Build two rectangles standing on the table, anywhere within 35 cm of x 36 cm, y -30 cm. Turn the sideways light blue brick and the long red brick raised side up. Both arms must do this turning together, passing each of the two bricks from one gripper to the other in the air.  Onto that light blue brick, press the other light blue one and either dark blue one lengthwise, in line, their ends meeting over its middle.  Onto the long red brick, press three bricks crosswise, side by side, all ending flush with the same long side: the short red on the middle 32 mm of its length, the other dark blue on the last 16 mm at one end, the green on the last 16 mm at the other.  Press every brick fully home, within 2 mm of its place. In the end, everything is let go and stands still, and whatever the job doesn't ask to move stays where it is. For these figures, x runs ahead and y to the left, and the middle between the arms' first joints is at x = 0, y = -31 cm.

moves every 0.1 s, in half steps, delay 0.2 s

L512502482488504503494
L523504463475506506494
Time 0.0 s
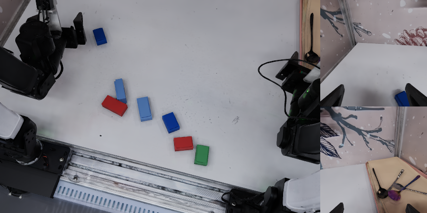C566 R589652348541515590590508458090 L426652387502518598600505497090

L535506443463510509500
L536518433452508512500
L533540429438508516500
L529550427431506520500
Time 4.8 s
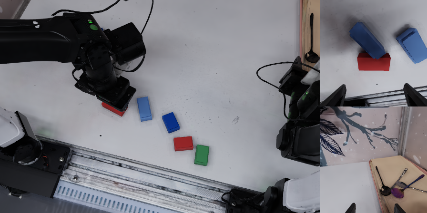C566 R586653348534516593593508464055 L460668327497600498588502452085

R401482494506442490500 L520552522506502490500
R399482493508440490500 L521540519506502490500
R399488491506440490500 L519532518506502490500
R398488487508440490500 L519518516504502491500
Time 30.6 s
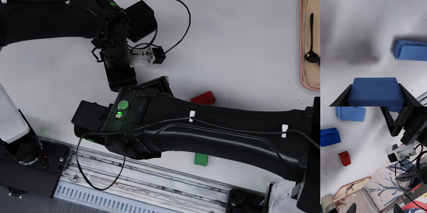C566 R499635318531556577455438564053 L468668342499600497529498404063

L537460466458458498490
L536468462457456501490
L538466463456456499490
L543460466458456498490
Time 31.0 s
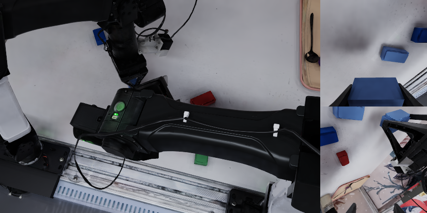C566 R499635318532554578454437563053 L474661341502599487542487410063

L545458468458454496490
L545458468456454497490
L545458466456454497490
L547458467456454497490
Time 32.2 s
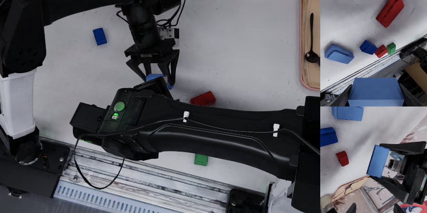C566 R499635318531554578454437562053 L494650331527579445583452472063

L539468490478476493490
L537470491480478493490
L531474492483484492490
L529474491483486492490
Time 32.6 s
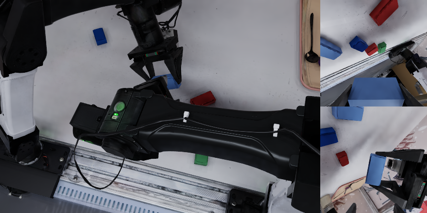C566 R499635318531554578454437562053 L498648330534573441586450488063

L526474489483486492490
L526474489484486494490
L522478488486488493490
L515480488488492495490
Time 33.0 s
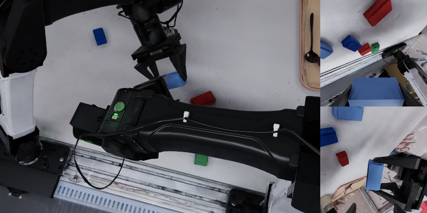C566 R499635318531554578454437563053 L501647330540569440586449498063

L512482489490496494490
L510480489492498494490
L510480489494500493490
L508480490494500493490
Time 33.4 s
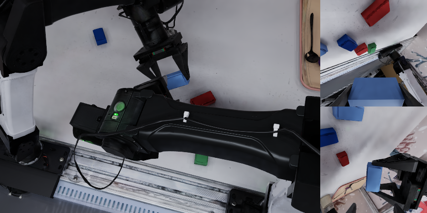C566 R499635318531555578454437563053 L502646330542567440586449503063

L506482490497500495490
L504486493
L503488495
L502490500
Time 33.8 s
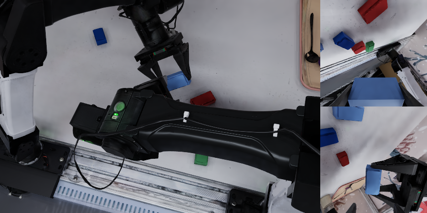C566 R499635318531555578454437563053 L503645329543565438585448505063

L500492500
L499492502
L499492502
L500494502
L500496502
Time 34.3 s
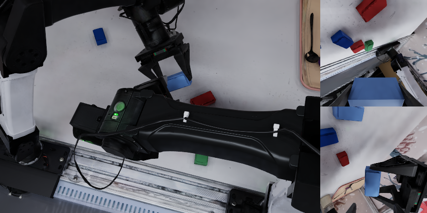C566 R499635318531555578454437563053 L503645328544565437585448505063

hold
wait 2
R505512513500500502500
R508524525501502504500
R510526524
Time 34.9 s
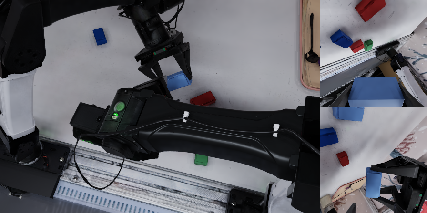C566 R498635318531555578454437563053 L503644328544565438585447505063

R513524528
R511518528
R510514524
R512510524
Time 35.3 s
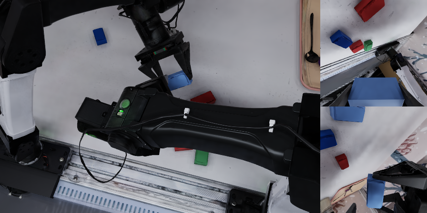C566 R499639321531555578454437563053 L503644328544565438585447505063

R509504520
R511504520
R513502517
R513502517503500505500
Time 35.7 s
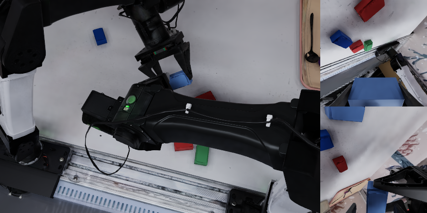C566 R500643325532555577454438563053 L503644328544565438585447505063

R515502517503502505500
R512498513503502505500
R509496510501502506500
R508494506
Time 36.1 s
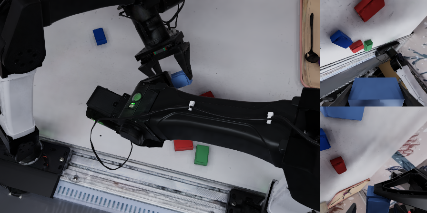C566 R501644327532555577454438563053 L503644328544565438585447505063

R509494504
R511494503
R511494503
R509494502
